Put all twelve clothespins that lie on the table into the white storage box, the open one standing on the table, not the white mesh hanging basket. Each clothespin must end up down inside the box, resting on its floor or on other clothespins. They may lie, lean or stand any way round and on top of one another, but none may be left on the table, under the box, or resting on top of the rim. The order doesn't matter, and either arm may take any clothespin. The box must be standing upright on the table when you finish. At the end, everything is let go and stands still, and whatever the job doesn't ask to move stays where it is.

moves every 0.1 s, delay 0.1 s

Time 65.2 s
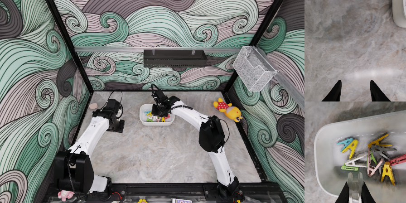C549 R508694392474589538596528500018 L450687357501596530600502492046

R484486518509490504490 L496505487498492499500
R485482515508494506490 L498500492500495499500
R485481513508495507490 L498500492500497500500
R486483512507496507490 L498500492
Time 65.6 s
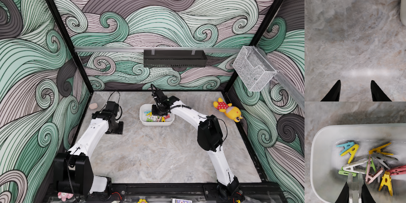C549 R507696394473588538596525509018 L449688355500596528600500499047

R486483512506497507490 L498500492
R489484511505498506490 L498499494
R492487509504499505490 L499499496
R496495505502499503490 L499501497
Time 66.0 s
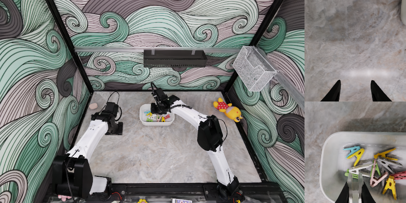C549 R504692396468585542595529512018 L449688353500596529600500501047

R500502502 L499502497
R501503500 L500501498
R501504499
R501504498
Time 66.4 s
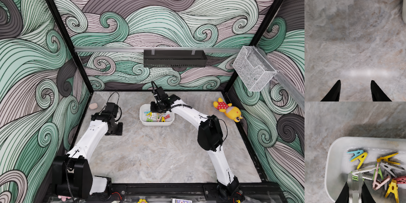C549 R504690398466584543594531514018 L449688353500596528600500502047

R501504498
R501504498
R501504498
R501504498
R501504498
R501503498
R501503499
hold
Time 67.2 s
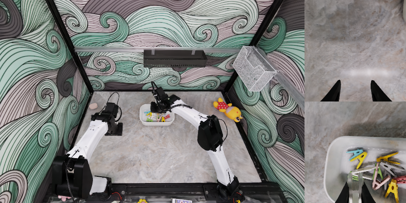C549 R504691397466584542594531513018 L449688352499596527600500502047

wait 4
R497504504502501501490
R494508510505501503490
R496522508504501502490
R498532507502501501490
